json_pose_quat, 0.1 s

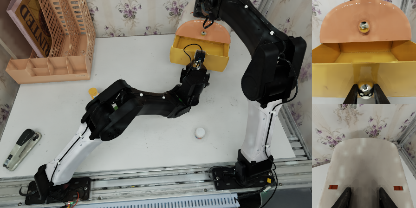R 552 -249 265, 74 -24 -62, -31 -95 0, 40. L 411 -202 137, 95 -31 -8, -31 -95 -2, 23. Camera -122 -8 718, 53 -3 -85, -7 -100 -1
{"right": {"position": [0.552, -0.249, 0.265], "rotation": [0.066, 0.890, -0.141, 0.429], "gripper": 0.040}, "left": {"position": [0.411, -0.202, 0.137], "rotation": [0.099, 0.725, -0.121, 0.671], "gripper": 0.023}}

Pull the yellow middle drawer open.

{"right": {"position": [0.549, -0.248, 0.252], "rotation": [0.073, 0.899, -0.138, 0.410]}, "left": {"position": [0.386, -0.194, 0.134], "rotation": [0.098, 0.730, -0.117, 0.666], "gripper": 0.000}}
